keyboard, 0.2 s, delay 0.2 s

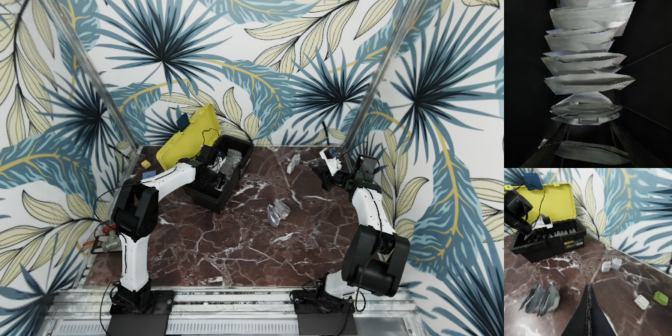R 240 659 520, -62 38 68, 74 0 67, 0. L -151 817 581, 19 89 41, 91 0 -42, 57. Camera 894, 0 78 62, 100 0 0

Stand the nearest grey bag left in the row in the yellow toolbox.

L> x17
